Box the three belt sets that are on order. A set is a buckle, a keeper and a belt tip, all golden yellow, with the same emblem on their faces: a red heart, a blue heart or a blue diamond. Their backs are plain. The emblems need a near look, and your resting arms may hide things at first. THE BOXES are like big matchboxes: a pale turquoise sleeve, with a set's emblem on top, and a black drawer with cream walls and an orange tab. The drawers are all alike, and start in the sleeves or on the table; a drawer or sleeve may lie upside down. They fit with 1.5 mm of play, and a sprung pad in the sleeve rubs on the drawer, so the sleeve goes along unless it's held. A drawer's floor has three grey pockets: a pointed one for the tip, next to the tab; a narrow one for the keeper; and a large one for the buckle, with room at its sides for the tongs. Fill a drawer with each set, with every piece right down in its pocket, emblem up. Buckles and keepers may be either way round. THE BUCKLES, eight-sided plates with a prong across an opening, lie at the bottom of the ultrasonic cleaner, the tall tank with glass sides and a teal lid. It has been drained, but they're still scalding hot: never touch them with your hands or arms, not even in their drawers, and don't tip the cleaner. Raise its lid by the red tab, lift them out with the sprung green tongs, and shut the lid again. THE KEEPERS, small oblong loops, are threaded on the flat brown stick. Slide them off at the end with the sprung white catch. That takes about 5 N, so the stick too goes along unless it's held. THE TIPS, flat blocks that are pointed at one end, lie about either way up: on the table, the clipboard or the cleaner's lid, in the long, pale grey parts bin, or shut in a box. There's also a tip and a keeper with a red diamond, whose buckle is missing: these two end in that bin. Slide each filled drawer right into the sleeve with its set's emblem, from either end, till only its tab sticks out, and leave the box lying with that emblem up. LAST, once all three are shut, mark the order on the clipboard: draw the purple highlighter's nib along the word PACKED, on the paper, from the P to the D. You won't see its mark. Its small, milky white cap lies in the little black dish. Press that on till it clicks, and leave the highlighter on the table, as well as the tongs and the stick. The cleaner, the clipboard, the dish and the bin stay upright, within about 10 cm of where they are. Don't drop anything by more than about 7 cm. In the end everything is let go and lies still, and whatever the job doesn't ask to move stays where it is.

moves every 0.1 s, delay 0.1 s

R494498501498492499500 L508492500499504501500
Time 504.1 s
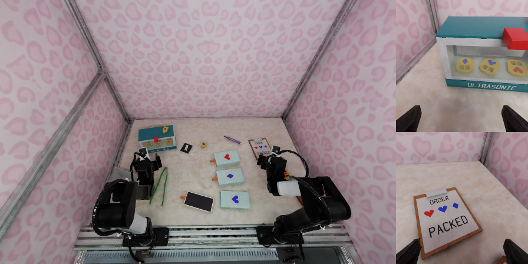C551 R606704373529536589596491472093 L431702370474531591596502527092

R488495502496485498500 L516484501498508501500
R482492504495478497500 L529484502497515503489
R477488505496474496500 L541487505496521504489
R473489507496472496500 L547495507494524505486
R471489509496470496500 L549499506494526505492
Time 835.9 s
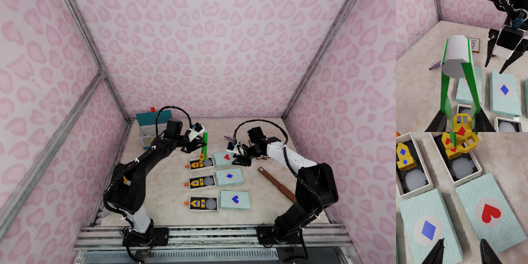C551 R551698361445583513525501597041 L512675374587541527530498405032

L512508489504509496490
L510505489504509496490
L510503489504509496490
L509504489504508496490
L509505489503508496490
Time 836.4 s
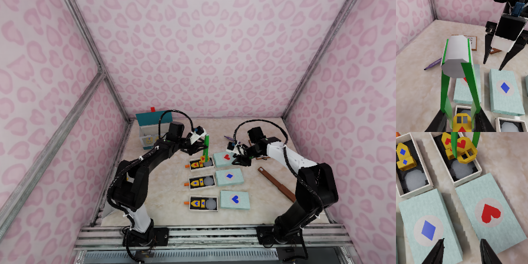C551 R551698361445583513525501597041 L514679373588540524526499404032

L509505488503508496490
L508502489503508496490
L508499489503507496490
L507497490503506496490
L507497490502506497490
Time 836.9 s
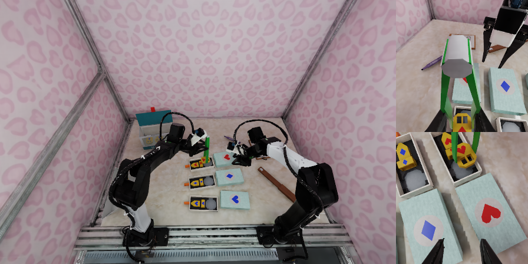C551 R551698361445583513525501597041 L515682373589540522524500403032

L506497490502506497490
L506497490502506497490
L505497491501505497490
L503497494501504498490
L501497497
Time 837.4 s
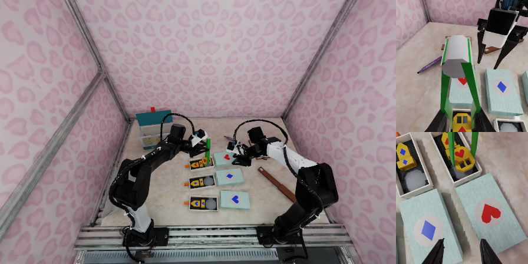C551 R551698361445583513525501597041 L516681371591538519521500402032

L500497499
hold
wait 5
L501503501
L502506500
L502509500
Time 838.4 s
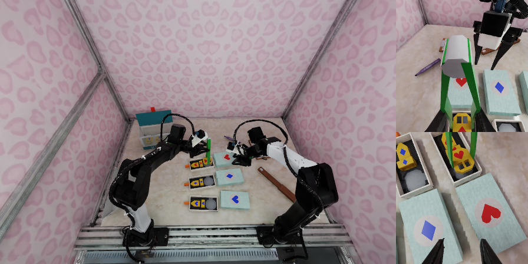C551 R551698361445583513525501597041 L517681370591537517518501402032

L502510499
L502513499
L502514500
L502515501
L501514501
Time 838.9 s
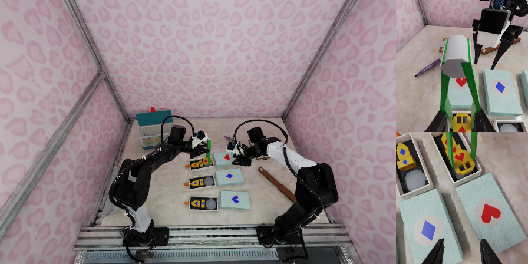C551 R551698361445583513525501597041 L517682370592536518518502402032

L501512501
L501510500
L501509501
L501509500
L501510500
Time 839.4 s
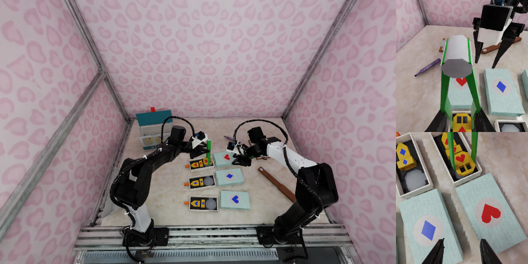C551 R551698361445583513525501597041 L517683370592536518518502402032

L501509500
L500506500
L500502501
hold
hold
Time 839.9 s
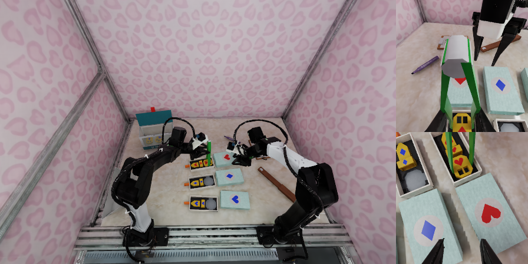C551 R551698361445583513525501597041 L517686370591537517518501402032

hold
hold
hold
hold
hold
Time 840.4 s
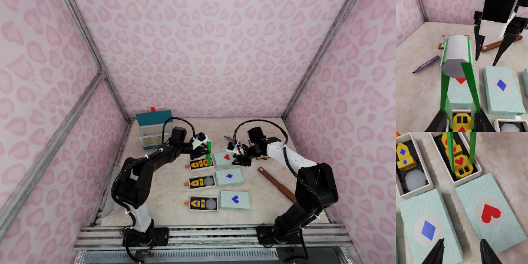C551 R551698361445583513525501597041 L517686370591537518519501402032

L500500500
L500502499
L500503500
L500503500
L500504500
L500505500
L500505500
L500504500
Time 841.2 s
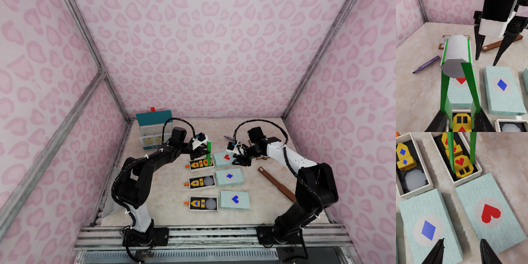C551 R551698361445583513525501597041 L517686370591537518519501402032

L500503500
L500503500
L500503499
L500503499
L500503499
hold
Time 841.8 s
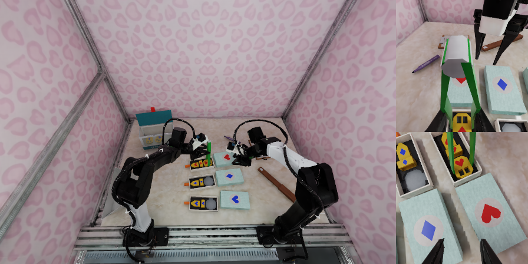C551 R551698361445583513525501597041 L517687370591537518519501402032

hold
hold
L500499500500500500514
hold
L500499500500500500496
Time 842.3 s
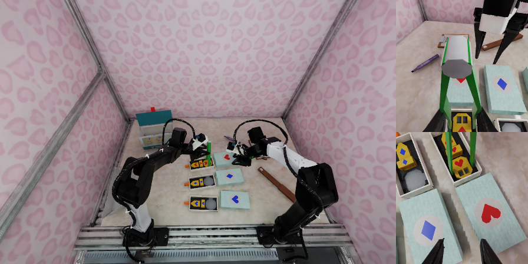C551 R551698361445583513525501597041 L517687370591537518519501402039

L500499500500500500489
L500499500500500500494
hold
hold
hold
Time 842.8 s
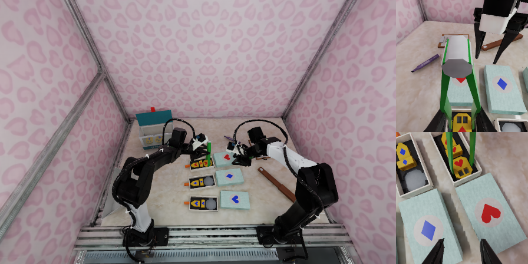C551 R551698361445583513525501597041 L517687370591537518519501402033

L500493500
L500487500
L500470500
L500453500
L491434504502496499500
L481424506503492499500
L471423508502487499500
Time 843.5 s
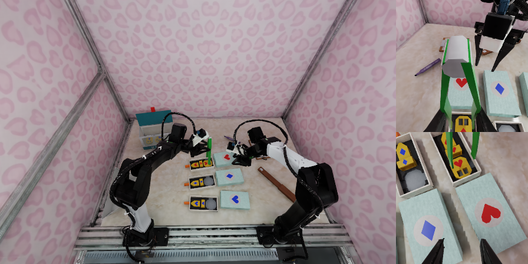C551 R551698361445583513525501597041 L517678371591537518520500402033

L464425510500484500500
L457432513498480500493
L454436513497479500493
L453449513497478500492
L454460512497478500495
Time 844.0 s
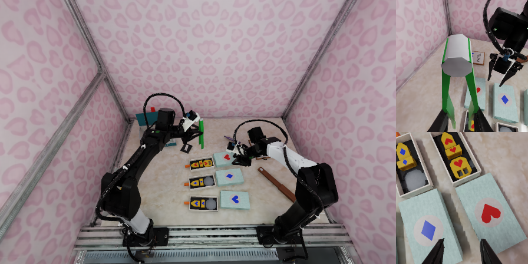C551 R551698361445583513525501597041 L505652377586536537538503408028

L459471510497480500500
L458476512498479500495
L455477514500478500495
L459477512502480500500
L457477512503479499495
